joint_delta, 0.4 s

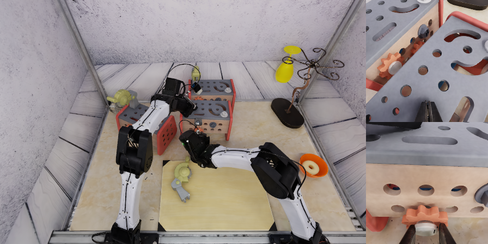R joints 52 128 86 2 47 31, 441 46 92, 90 -6 -43, -6 -100 1, 26. L joints -16 129 114 -32 30 26, 542 61 169, 45 -65 -62, -82 -57 1, 0. Camera -125 94 848, 65 2 -76, 1 -100 -2

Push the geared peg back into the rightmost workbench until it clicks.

R496502497516490496484 L500492497502496500500
